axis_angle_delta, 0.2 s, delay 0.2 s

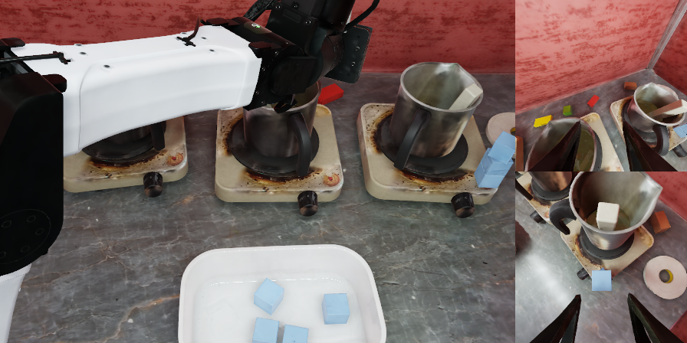R 391 -369 158, 37 44 -82, 76 -65 0, 55. L 473 -86 248, 84 -37 -39, -40 -92 0, 48. Camera -85 29 599, 67 -2 -74, 0 -100 2

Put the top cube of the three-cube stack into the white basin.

right rotation: -0.43 0.35 -0.83 0.2; gripper: 5.6
left position: 0.0 -0.1 -0.5; rotation: 0.68 0.68 0.26 0.5; gripper: 4.8
